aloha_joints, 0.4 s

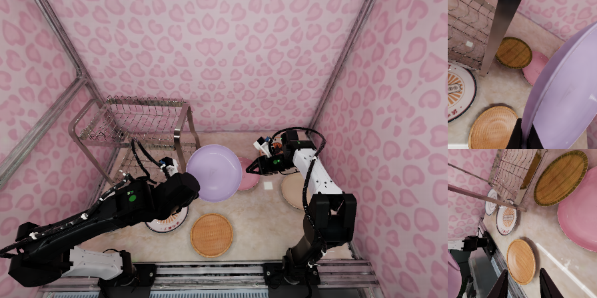R joints 0 94 81 -65 -55 -14, 325 -165 222, 10 82 -57, 40 -55 -73, 31. L joints -67 74 82 -60 -34 -75, 216 53 298, 71 -23 -67, 16 -87 47, 6. Camera -122 -60 890, 64 0 -77, -1 -100 -1
[-1.161, 1.297, 1.424, -1.041, -0.600, -1.314, 0.07, 0.005, 1.642, 1.416, -1.142, -0.952, -0.243, 0.33]

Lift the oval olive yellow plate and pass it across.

[-1.204, 1.347, 1.672, -1.201, -0.782, -1.278, 0.00, 0.052, 1.785, 1.412, -0.912, -0.901, 0.054, 0.34]
